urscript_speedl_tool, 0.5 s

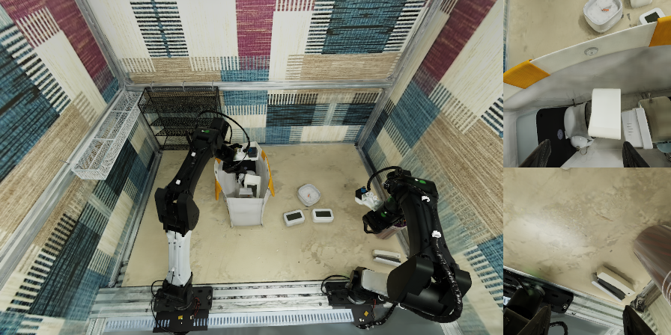R 423 716 308, 0 100 0, 89 0 45, 60. L -34 665 546, 61 78 14, -10 25 -96, 57. Camera 883, -1 78 63, 100 1 0

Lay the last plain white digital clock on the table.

speedl(in_tool([0.000, 0.000, 0.000, 0.00, 0.00, 0.00]), a=5) # right
rq_move(90) # right
speedl(in_tool([0.000, -0.002, -0.001, 0.01, 0.00, 0.01]), a=5) # left
rq_move(96) # left
